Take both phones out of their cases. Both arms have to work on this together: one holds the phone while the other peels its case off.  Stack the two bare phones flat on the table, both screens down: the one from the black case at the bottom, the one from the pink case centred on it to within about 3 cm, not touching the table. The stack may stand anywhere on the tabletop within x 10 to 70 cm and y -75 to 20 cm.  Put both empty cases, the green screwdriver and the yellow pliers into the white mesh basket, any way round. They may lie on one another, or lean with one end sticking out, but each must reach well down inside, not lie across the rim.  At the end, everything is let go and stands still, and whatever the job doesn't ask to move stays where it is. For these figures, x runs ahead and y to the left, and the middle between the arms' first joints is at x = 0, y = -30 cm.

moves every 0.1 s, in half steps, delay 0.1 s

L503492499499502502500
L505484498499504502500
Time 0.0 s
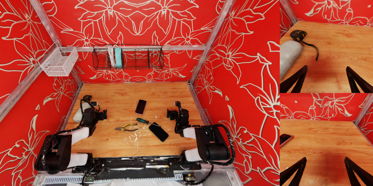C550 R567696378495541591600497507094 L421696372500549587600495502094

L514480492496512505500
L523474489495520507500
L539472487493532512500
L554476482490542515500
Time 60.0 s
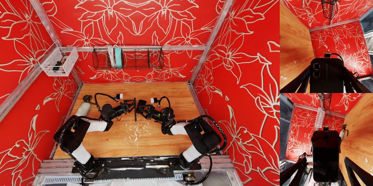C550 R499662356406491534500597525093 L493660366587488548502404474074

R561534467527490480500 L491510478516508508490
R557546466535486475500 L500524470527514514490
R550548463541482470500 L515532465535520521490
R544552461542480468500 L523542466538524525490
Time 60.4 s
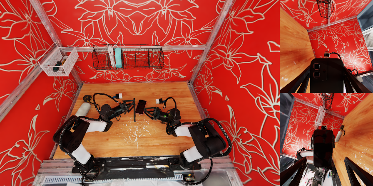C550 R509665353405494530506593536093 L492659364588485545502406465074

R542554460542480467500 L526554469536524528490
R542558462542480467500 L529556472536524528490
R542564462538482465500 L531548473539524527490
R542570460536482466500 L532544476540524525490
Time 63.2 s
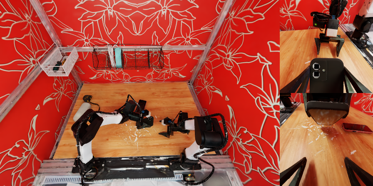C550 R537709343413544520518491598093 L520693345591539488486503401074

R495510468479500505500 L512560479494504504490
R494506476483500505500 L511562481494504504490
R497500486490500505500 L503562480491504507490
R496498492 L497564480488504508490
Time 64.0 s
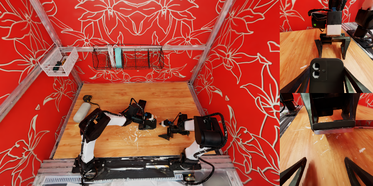C550 R536710339412544516518500598093 L525698345592537488485507401074

L491572479487502512490
L488570481487502512490
L486564480486502514490
L484560479486502514490
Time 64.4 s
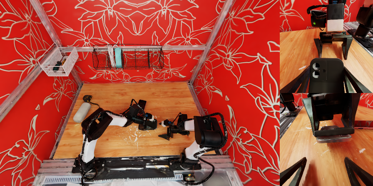C550 R536710339411544516518500598093 L526700345593536488485507401074

L482558479486502514490
L482558479486502514490
L483558477486502514490
L482554479486502514490
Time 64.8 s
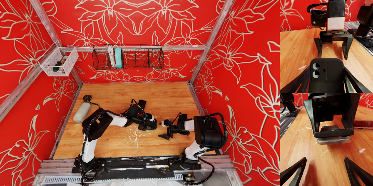C550 R536710339411544516518500598093 L526702345592537488485507401074

L486540480490502511490
L492522486493502506490
L496506492
L498502495
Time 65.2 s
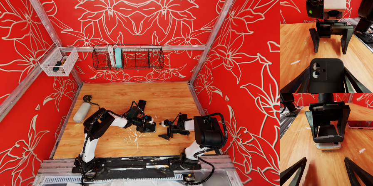C550 R536710339411544516518500598093 L524707343591540487484502401074

L498502495
L500502496
hold
hold
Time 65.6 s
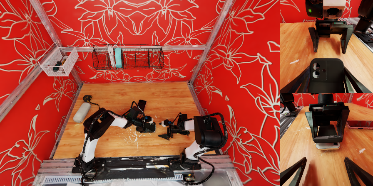C550 R536710339411544516518500598093 L524708342590541486484501401074

hold
R486504508
R473508516503498499500
R474510514
R475514514
R480518514
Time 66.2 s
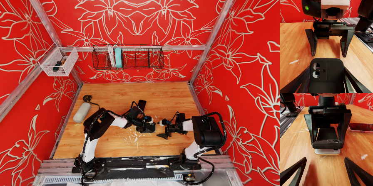C550 R532710340411543515516499599093 L524708342590541486484501401074

R482518513
R483516511
R486512510500504496500
R485512507
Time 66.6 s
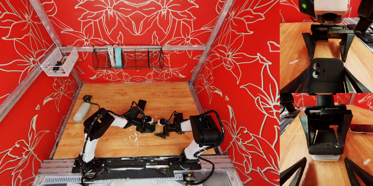C550 R529710341410542514515499599093 L524708342590541486484501401074

R491512507498504495500
R493512508498504495500
R491512507498504495500
R489512507
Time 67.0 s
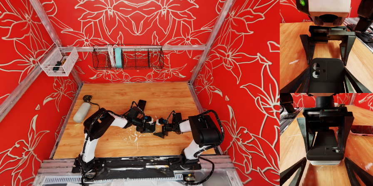C550 R527710342410542514515500599093 L524708342590541486484501401074

R492514505
R499514504500504496500
R503514503500504496500
R504514501500504496500
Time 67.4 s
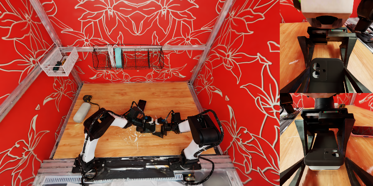C550 R525710342410542514515500599093 L524708342590541486484501401074

R504514501500504496500
R504514501500504496500
R502512501
R501508503
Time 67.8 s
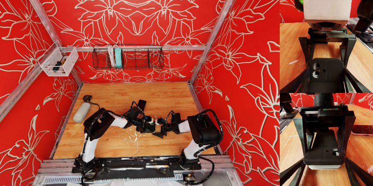C550 R525711342411543515517500599093 L524708342590541486484501401074

R499504502501500498460
R500502500500500500460
R500500500500500500460
R499500502500500500460
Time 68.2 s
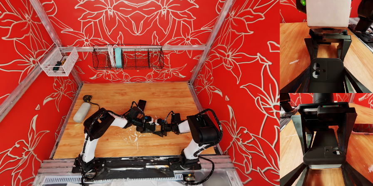C550 R525712342411544515517500599071 L524708342590541486484501401074

R499500502500500500460
R499500502500500500460
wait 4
L498492499498502495490
L496484499498502489490
L492474499495502479490
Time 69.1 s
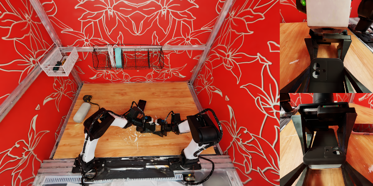C550 R525712342411543515517500599071 L524708342590540486484501401074

L489466500496502471490
R503498503 L489454502495504462490
R503498503 L487444501494504457490
R504500506 L470424506498506465490
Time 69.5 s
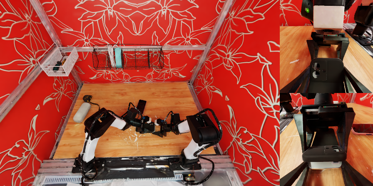C550 R524712342411543514516501599071 L523706342594530486485499401074

R504502506 L456412509500504477490
R505502504 L460426509502502488490
R503504503 L450430509503502492490
R503504503 L446446512
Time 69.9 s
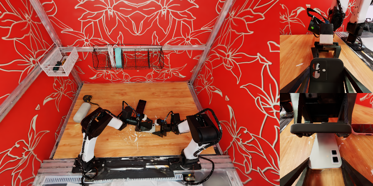C550 R524712342411543514516501599071 L518697342597518483482499402074

R504506501 L446456514
R504506501 L457470514
R504504501 L465476513503494503490
R502504501 L471478510503494503490
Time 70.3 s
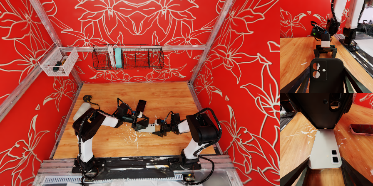C550 R524712342411543514516500599071 L512690343597516481481500402074

R502504501 L471474510503494503490
R504504501 L472474511503494503490
R504504501 L475472514506494502490
R502504501 L479470518508492501490
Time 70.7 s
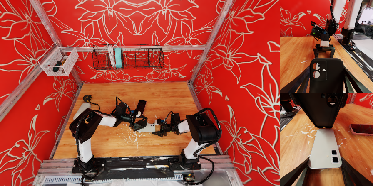C550 R525712342411543514516500599071 L508689343596517480480497402074

R503504499 L479468518509492499490
R501504498 L480466518511492500490
R501504498 L482470519511492500490
L487474519511492500490
